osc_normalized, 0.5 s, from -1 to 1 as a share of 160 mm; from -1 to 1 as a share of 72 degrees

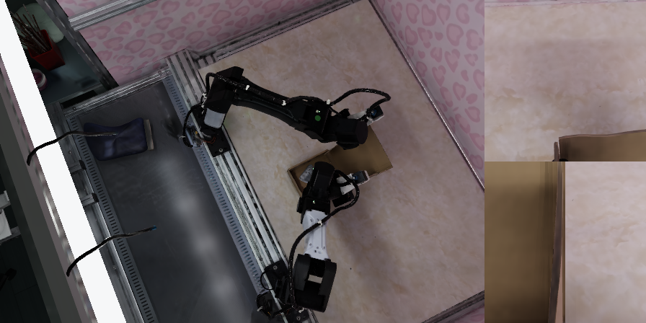R 334 -86 114, 87 -10 -48, -9 -100 3, 1. L 392 52 224, 75 -4 -66, -4 -100 1, 0. Camera -79 -133 1386, 9 20 -98, 91 -42 0

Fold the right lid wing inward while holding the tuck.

[0.002, 0.002, -0.002, 0.000, 0.000, 0.002, 1.00, 0.000, 0.001, -0.001, 0.000, -0.001, 0.001, 1.00]
